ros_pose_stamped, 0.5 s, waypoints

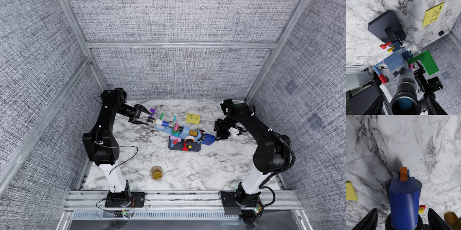R 319 -206 137, 1 25 -97, -100 9 1, 61. L 351 192 251, 4 -78 -62, 84 -31 44, 55. Camera -132 55 878, 63 0 -78, 0 -100 0
right_pose: {position: {x: 0.3192, y: -0.2056, z: 0.1374}, orientation: {x: -0.668, y: 0.733, z: 0.090, w: 0.092}}
right_gripper: {position: 0.0614}
left_pose: {position: {x: 0.3514, y: 0.1924, z: 0.2512}, orientation: {x: 0.785, y: 0.441, z: -0.193, w: 0.390}}
left_gripper: {position: 0.0555}

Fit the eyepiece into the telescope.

right_pose: {position: {x: 0.3191, y: -0.2056, z: 0.1374}, orientation: {x: -0.668, y: 0.733, z: 0.090, w: 0.092}}
right_gripper: {position: 0.0615}
left_pose: {position: {x: 0.3533, y: 0.1911, z: 0.2512}, orientation: {x: 0.766, y: 0.452, z: -0.211, w: 0.405}}
left_gripper: {position: 0.0562}
